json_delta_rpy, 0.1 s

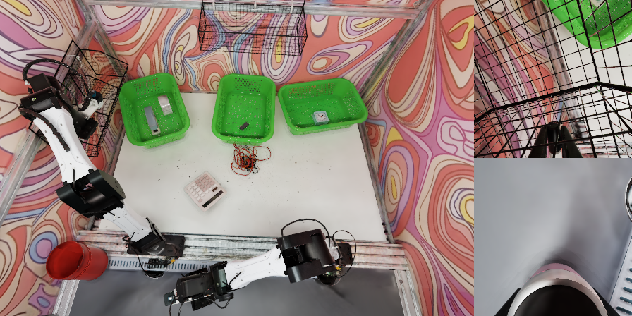R -144 154 28, -18 47 -87, 93 37 0, 60. L 315 523 283, 30 20 -93, -32 -90 -30, 12. Camera -117 13 963, 46 1 -89, 4 -100 1

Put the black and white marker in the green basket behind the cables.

{"right": {"grip": 0.20}, "left": {"grip": 0.00}}
